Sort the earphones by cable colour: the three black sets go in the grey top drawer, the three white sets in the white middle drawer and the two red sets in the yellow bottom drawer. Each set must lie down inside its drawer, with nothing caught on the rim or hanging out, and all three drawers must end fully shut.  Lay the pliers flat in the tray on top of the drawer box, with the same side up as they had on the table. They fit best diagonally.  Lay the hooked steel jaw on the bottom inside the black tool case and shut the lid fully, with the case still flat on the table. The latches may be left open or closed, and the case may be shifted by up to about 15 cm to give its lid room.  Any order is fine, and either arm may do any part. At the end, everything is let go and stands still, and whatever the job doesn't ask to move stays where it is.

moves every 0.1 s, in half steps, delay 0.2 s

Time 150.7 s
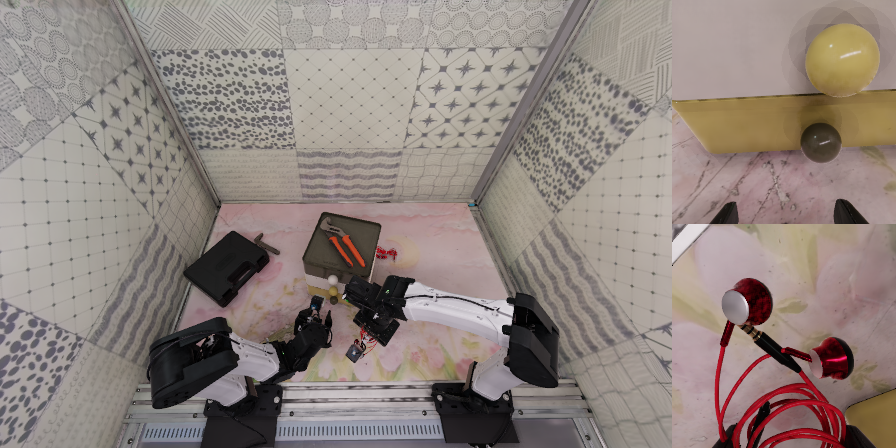C550 R527698314492600504424491564055 L492706332523546586596504472052

R533496500501510498490 L525486506504494490500
R532502499500510496490 L523488505504494493500
R530506498499510494490 L521492504504496493500
R529506499499510494490 L519494503503496495500
R529506499498508496490 L518492505503496495500
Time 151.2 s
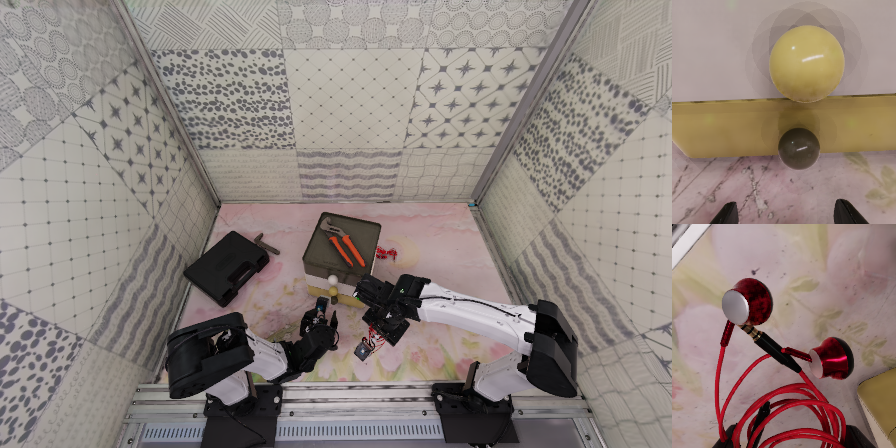C550 R531694314490599506427489568055 L495706332524545586596503472052

R526506500499508497490 L518488505504496493500
R522510499498506496490 L516488505504496493500
R515514498498504496490 L512488503503496495500
R513516499496504495490 L510488504503498495500
R513516499498504496490 L510488504503498495500
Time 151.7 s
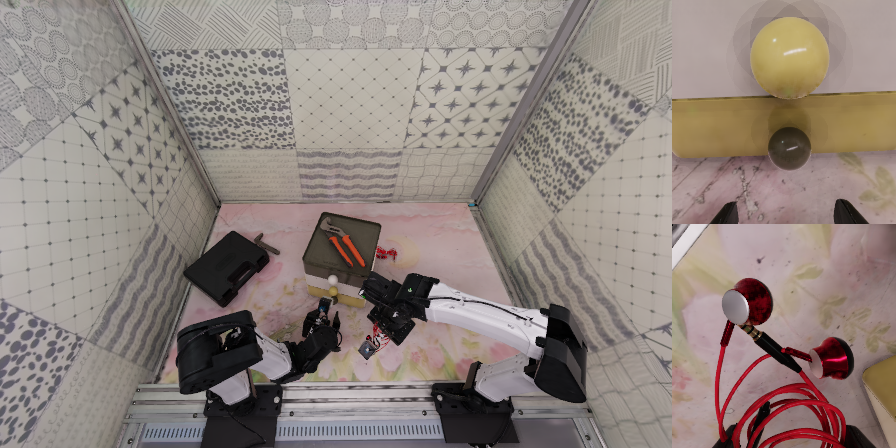C550 R534693314490599507429488569055 L497707332523544587596503473052

R511516498498504496490 L510488504
R508514498 L508490503
R502506501 L506494502
R498502503
hold
